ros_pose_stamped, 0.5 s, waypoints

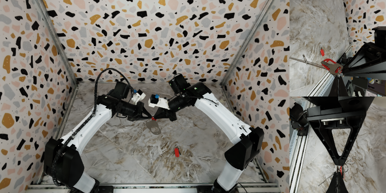R 281 1 250, -9 69 -72, 99 2 -10, 2. L 284 36 249, 1 -85 -52, -20 -52 83, 2. Camera -115 75 875, 64 -2 -77, -1 -100 2
right_pose: {position: {x: 0.2814, y: 0.0011, z: 0.2503}, orientation: {x: -0.661, y: -0.650, z: -0.228, w: 0.299}}
right_gripper: {position: 0.0019}
left_pose: {position: {x: 0.2844, y: 0.0358, z: 0.2493}, orientation: {x: 0.869, y: -0.084, z: 0.054, w: 0.484}}
left_gripper: {position: 0.0021}

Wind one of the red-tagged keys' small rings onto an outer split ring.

right_pose: {position: {x: 0.2810, y: 0.0026, z: 0.2513}, orientation: {x: -0.659, y: -0.650, z: -0.232, w: 0.300}}
right_gripper: {position: 0.0000}
left_pose: {position: {x: 0.2919, y: 0.0354, z: 0.2347}, orientation: {x: 0.880, y: 0.012, z: -0.013, w: 0.474}}
left_gripper: {position: 0.0000}
